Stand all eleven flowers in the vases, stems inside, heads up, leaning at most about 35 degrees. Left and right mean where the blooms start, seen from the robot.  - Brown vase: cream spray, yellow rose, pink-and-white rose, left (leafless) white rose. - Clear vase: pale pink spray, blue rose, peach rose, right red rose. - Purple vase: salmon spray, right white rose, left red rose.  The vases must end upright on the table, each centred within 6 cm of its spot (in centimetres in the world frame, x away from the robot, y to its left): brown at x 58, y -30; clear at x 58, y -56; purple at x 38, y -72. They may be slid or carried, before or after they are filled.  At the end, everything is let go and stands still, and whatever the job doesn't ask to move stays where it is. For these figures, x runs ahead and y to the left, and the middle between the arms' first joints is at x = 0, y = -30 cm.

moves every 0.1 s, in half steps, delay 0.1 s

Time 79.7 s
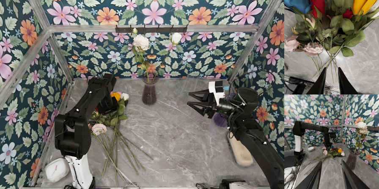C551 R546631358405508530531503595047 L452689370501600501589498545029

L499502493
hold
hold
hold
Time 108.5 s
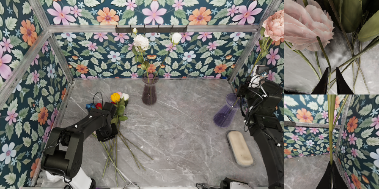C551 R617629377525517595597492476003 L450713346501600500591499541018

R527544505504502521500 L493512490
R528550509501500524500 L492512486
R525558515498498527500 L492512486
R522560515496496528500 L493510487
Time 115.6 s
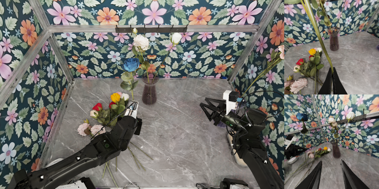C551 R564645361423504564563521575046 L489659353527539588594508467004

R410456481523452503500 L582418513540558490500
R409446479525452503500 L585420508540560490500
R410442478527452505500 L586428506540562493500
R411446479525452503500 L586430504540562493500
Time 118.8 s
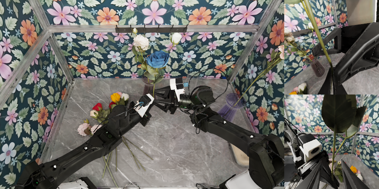C551 R507630360401492508508503600046 L508644357570512570567521429004

L500504500
L500504500
L500504500
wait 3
R501498499500498500494
R501498499500498500494
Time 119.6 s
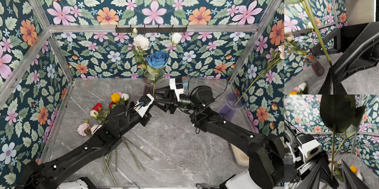C551 R507630360401493509509503600044 L508644357570512570567520429004

R500498497500498500489
R500500497500498500489
R500502497500498500489
R501502499500498500489
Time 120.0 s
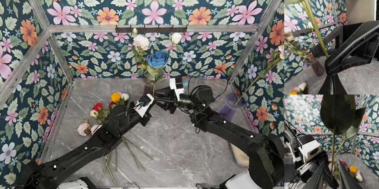C551 R507629360401492509509503600031 L508644357570512570567520429004

R501502499501498499489
R501500499501500499489
R501500499500500500490
R500500500500500500492
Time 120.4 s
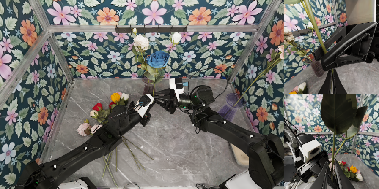C551 R507630360401493508508503600014 L508644357570512570567520429004

R500500500500500500494
R501500499500500500495
hold
hold
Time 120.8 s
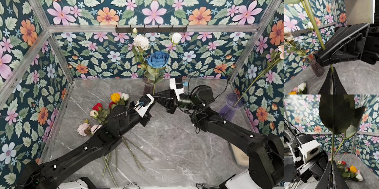C551 R507630360401493509508503600004 L508644356571512570567520429004

hold
hold
R500500497501500499504
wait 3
L500502500501498501527
L500500500500498500527
L500500500500500500517
R501496499
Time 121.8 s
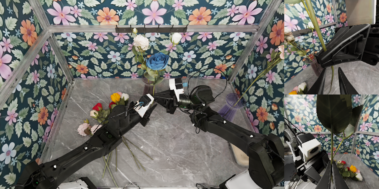C551 R507630360401494508508503600004 L508644357570513570567520429029

R501494499
R501492499
R501494499
R501494499
R517474515 L484500480
R530454529 L466500464
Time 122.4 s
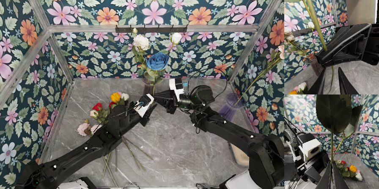C551 R507630360401494508508502600004 L508644357570513570567520429029

R532452531 L463498461
R541450538497508503500 L459488462500498500500
R543460539492512500500 L458494465497496500500
R547456544489514500500 L456508465493494501500
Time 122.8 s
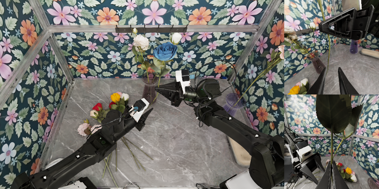C551 R513621365401492511511501599004 L502644350570512570568520429029

R555446544489524503500 L446524466480486502500
R561446544489532503500 L439534470472478502500
R563450545486540502500 L438548479460470502500
R562450554484546504500 L440560483453466503500
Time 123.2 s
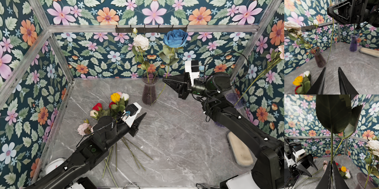C551 R522612369403491523522503597004 L493645345565517574573514433029

R565452562486550505500 L444568487449464504500
R568458565484552504500 L442566486449462504500
R569460567484554504500 L440550486453462503500
R570458565486554502500 L438534484456462500500
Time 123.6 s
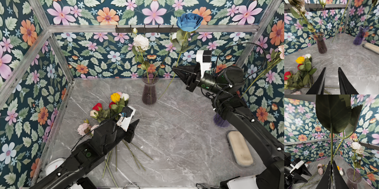C551 R532603375410490543543509590004 L486657343551539576583501444029

R572456564487554504500 L438528484458460499500
R575456564487554504500 L438532481458460499500
R576458563487556504500 L437536480456460500500
R578460561489556503500 L438540479456460500500
